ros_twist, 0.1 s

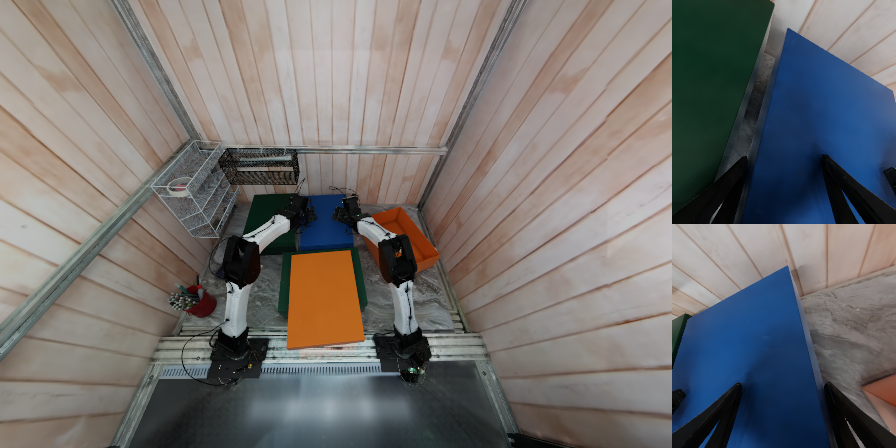R 566 -96 119, 73 22 -65, -7 -92 -39, 86. L 554 91 119, 68 -11 -73, 24 -90 36, 73. Camera -118 -50 874, 64 -1 -77, -1 -100 0

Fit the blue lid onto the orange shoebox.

right_twist: {linear: {x: -0.013, y: 0.061, z: 0.004}, angular: {x: 0.09, y: -0.05, z: 0.13}}
right_gripper: {position: 0.087}
left_twist: {linear: {x: -0.004, y: -0.047, z: 0.019}, angular: {x: -0.13, y: -0.08, z: -0.13}}
left_gripper: {position: 0.073}
